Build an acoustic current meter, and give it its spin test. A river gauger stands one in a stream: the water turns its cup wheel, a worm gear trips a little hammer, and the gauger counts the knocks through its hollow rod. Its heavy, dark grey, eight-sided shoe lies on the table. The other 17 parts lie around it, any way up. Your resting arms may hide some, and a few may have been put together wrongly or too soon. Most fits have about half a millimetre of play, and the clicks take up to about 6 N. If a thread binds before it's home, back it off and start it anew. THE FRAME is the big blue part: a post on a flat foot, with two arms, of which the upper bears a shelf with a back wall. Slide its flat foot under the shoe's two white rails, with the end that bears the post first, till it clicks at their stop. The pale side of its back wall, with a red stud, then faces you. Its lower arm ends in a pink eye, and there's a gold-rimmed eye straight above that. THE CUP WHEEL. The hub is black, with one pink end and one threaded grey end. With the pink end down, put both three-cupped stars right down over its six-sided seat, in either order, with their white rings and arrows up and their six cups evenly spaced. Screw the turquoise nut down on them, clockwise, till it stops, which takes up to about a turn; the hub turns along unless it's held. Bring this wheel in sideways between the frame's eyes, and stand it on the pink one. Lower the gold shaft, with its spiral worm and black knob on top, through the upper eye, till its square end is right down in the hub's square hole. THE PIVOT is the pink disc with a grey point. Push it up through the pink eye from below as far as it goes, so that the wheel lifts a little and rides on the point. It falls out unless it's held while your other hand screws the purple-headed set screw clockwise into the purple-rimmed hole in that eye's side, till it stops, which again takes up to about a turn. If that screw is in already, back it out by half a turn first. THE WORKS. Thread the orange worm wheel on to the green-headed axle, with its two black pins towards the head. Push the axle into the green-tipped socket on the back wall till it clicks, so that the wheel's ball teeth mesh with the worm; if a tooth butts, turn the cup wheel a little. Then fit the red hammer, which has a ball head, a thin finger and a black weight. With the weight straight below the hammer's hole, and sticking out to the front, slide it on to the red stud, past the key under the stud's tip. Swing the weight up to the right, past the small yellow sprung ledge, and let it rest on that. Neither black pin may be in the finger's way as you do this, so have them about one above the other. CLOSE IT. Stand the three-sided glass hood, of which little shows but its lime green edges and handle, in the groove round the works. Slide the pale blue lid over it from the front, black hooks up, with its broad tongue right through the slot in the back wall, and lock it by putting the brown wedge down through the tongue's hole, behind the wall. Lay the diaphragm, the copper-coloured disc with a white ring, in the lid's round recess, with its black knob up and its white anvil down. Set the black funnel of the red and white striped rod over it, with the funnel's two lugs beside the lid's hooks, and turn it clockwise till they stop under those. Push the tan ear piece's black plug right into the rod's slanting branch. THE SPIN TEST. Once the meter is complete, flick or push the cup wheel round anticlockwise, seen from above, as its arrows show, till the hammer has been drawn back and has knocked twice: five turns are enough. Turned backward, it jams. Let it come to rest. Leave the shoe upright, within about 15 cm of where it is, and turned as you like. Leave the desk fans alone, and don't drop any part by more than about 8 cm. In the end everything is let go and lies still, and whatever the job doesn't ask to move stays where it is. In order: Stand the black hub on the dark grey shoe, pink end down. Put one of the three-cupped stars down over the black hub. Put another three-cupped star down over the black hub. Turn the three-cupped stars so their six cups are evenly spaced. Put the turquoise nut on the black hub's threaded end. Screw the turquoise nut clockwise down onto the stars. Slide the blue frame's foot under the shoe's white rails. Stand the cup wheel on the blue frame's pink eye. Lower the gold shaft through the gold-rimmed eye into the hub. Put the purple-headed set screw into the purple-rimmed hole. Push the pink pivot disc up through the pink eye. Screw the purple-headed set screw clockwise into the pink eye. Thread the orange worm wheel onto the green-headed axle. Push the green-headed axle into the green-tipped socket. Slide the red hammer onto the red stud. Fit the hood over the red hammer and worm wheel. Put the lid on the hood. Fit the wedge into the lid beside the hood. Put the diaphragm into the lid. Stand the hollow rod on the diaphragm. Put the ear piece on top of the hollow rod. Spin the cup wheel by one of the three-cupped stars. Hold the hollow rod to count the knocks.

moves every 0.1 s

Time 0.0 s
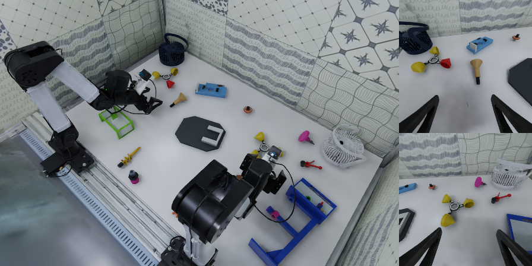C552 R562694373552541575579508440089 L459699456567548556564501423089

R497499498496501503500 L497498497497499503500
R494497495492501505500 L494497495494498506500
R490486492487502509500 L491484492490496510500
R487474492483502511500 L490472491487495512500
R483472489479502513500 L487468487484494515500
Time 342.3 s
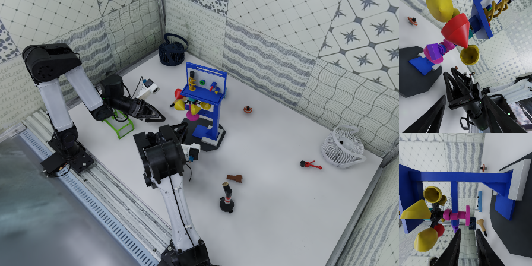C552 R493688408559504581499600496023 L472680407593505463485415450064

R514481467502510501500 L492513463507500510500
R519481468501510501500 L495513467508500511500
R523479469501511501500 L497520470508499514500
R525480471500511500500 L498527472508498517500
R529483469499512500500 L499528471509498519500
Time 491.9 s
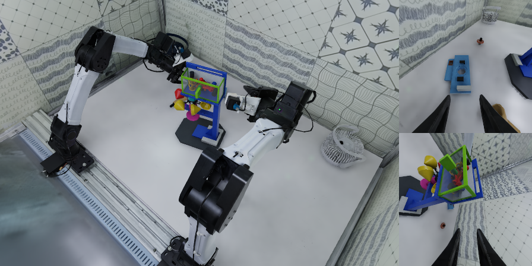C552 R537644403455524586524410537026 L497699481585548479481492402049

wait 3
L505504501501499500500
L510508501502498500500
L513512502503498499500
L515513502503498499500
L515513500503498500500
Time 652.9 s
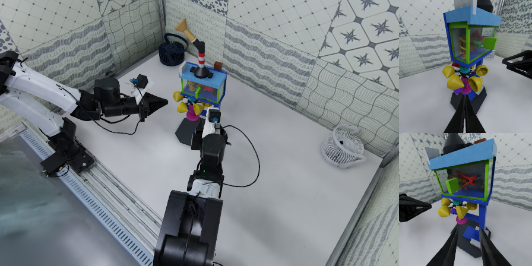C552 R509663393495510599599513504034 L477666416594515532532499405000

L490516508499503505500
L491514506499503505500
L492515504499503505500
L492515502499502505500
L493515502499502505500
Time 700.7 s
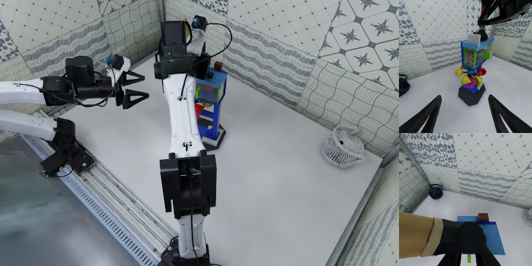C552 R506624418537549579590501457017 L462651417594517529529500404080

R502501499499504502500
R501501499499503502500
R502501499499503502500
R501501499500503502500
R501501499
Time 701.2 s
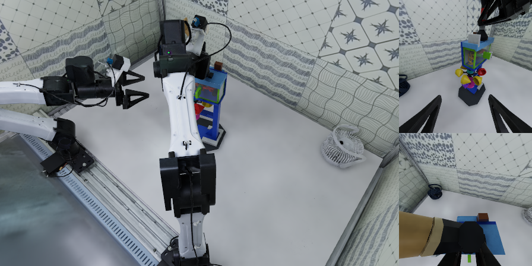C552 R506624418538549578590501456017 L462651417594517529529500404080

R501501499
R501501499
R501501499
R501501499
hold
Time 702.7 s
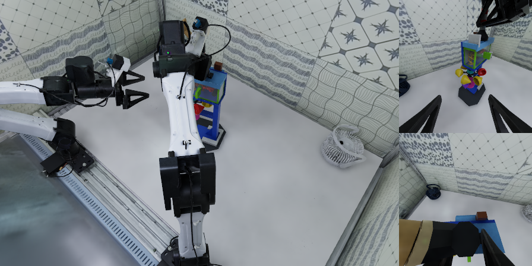C552 R506624418540550577588501453039 L462651417594517529529500404080

R499498501
R498498501
hold
hold
hold
R499500495
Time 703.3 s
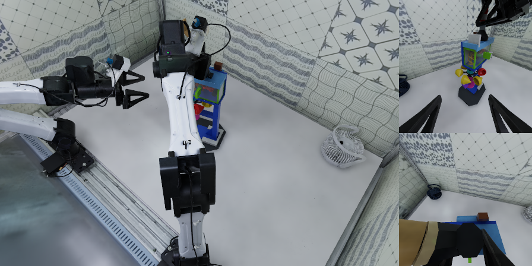C552 R506624418539550577589501454039 L462651417594517529529500404080

R498499491500502501500
R497499485
R494493478
R491491467502503501540
R490487461502504500540
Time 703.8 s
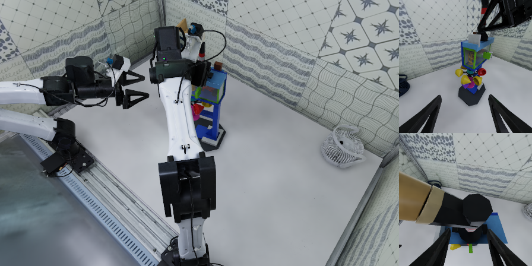C552 R502627413538552577590500456068 L462651417594517529529500404080

R494487467502505500521
R496489470502505500500
R498494472501505500500
R497498472500504500500
R497495474500504500500
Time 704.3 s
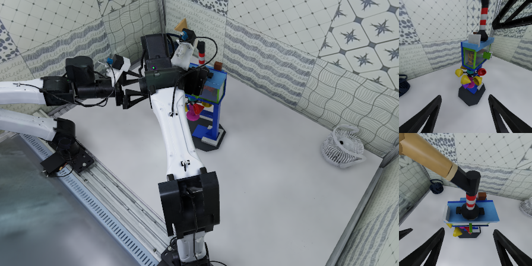C552 R498625405538551577589501455079 L462651417594517529529500404080

R500493477501504500500
R501493480501504500500
R501495482501504499500
R500494483501503500500
R499494484
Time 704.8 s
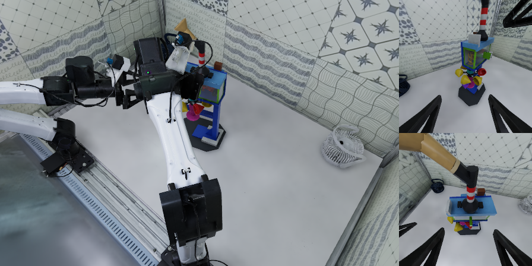C552 R496624401538550578589501455079 L462651417594517529529500404080

R500493483501502500500
R501493485
R503494487
R504495489501503499500
R505495490501503500500
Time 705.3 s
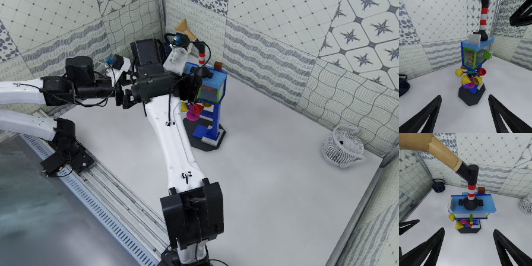C552 R495624399537550578590502456079 L462651417594517529529500404080

R504495491501503500500
R504494491501503500500
R504494492
R503496495
R502498498
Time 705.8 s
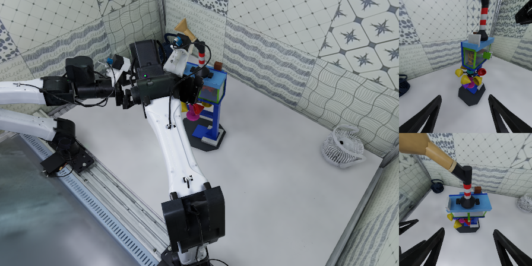C552 R496623396539550577589502454079 L462651417594517529529500404080

hold
hold
hold
hold
hold
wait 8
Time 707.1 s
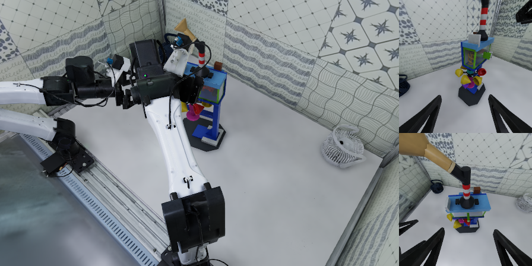C552 R496623396540550577588502453079 L462651417594517529529500404080

hold
hold
hold
hold
hold
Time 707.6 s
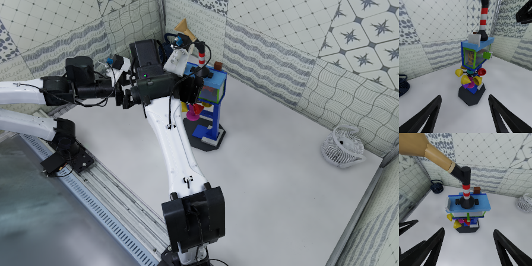C552 R496623396540550577588502453079 L462651417594517529529500404080

hold
hold
hold
hold
hold
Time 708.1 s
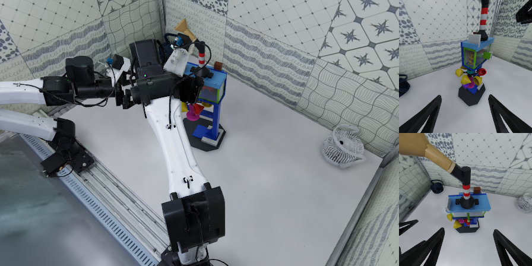C552 R496622396540550577588502453079 L462651417594517529529500404080

done
